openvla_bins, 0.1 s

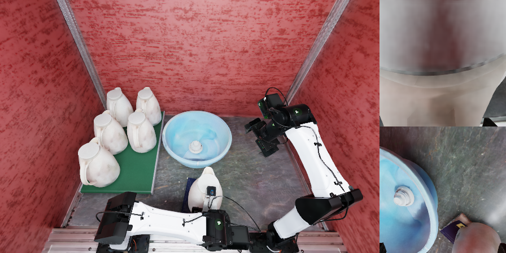R 265 64 717, -11 40 91, 46 83 -31, 89. L 67 325 673, 2 6 100, 100 10 -3, 67. Camera 867, 3 -67 -74

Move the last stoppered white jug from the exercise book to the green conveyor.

128 128 128 128 128 128 254 128 128 128 128 128 128 180
